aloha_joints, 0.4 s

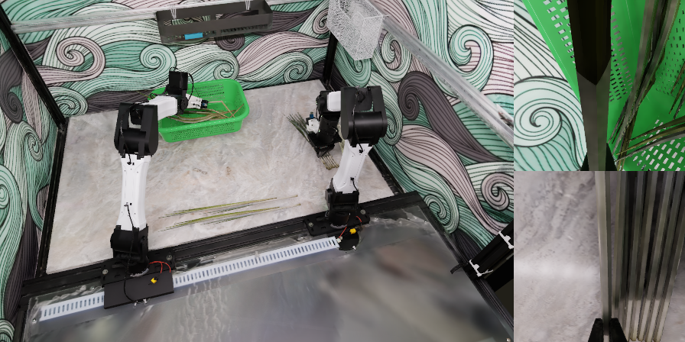R joints -11 91 51 -48 -2 -16, 259 -347 38, 6 2 -100, 11 -99 -2, 6. L joints -22 134 104 -3 -25 98, 613 120 122, 87 9 -49, -49 34 -80, 2. Camera -509 94 929, 63 -17 -75, -26 -97 0
[-0.391, 2.342, 1.822, -0.056, -0.443, 1.705, 0.02, -0.196, 1.585, 0.897, -0.838, -0.033, -0.287, 0.06]

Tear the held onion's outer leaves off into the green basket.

[-0.381, 2.364, 1.804, -0.047, -0.455, 1.723, 0.00, -0.196, 1.624, 0.874, -0.827, -0.009, -0.278, 0.04]
